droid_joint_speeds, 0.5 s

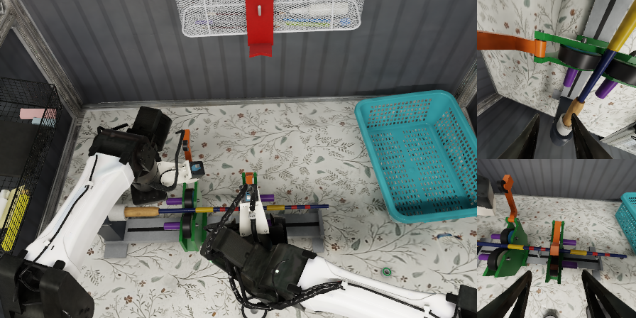R joints 62 97 75 -33 43 42, 287 18 196, 78 8 -62, 12 -99 2, 72. L joints -15 104 96 -72 -12 62, 373 242 182, 22 15 -96, -94 -22 -25, 42. Camera -16 -7 924, 53 7 -85, 2 -100 -7

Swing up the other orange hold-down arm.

[0.03, 0.04, -0.01, 0.03, 0.05, 0.01, 0.33, 0.01, 0.00, -0.01, -0.03, 0.01, 0.09, 0.52]
